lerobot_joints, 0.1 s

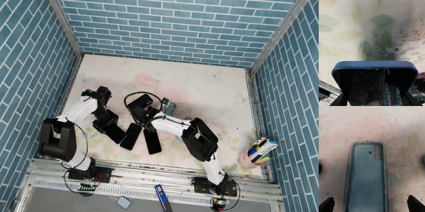R joints 57 121 86 -46 46 78, 332 -20 63, 66 -31 -68, -43 -90 -1, 94. L joints -7 89 59 -66 12 -62, 221 242 69, -15 -18 -97, 82 -57 -2, 71. Camera -128 -24 988, 48 3 -88, 10 -100 2
{"right_j1.pos": 57.0, "right_j2.pos": 120.7, "right_j3.pos": 86.3, "right_j4.pos": -46.2, "right_j5.pos": 46.4, "right_j6.pos": 78.4, "right_grip.pos": 100, "left_j1.pos": -6.8, "left_j2.pos": 89.4, "left_j3.pos": 58.9, "left_j4.pos": -66.5, "left_j5.pos": 11.6, "left_j6.pos": -62.2, "left_grip.pos": 76}

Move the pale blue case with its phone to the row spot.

{"right_j1.pos": 58.3, "right_j2.pos": 125.2, "right_j3.pos": 94.0, "right_j4.pos": -54.5, "right_j5.pos": 45.2, "right_j6.pos": 82.7, "right_grip.pos": 100, "left_j1.pos": -6.2, "left_j2.pos": 88.5, "left_j3.pos": 58.9, "left_j4.pos": -66.9, "left_j5.pos": 11.7, "left_j6.pos": -61.1, "left_grip.pos": 65}
